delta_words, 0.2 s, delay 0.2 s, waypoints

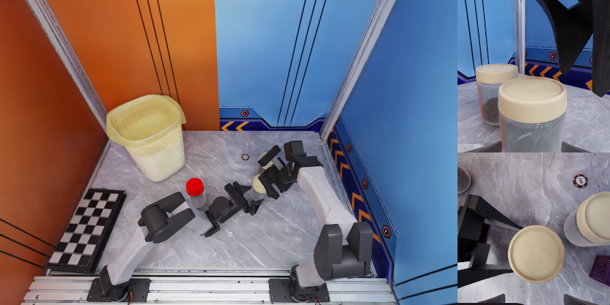R 182 750 442, -37 86 35, 68 -1 74, 73. L 115 838 468, 80 -6 60, 60 -1 -80, 71. Camera 881, 0 77 64, 100 0 0

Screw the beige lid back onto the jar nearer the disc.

R left 4 down 10 away 6 tipaway 0 L left 2 down 6 tipnear 1 ccw 1 tipleft 1 close 11
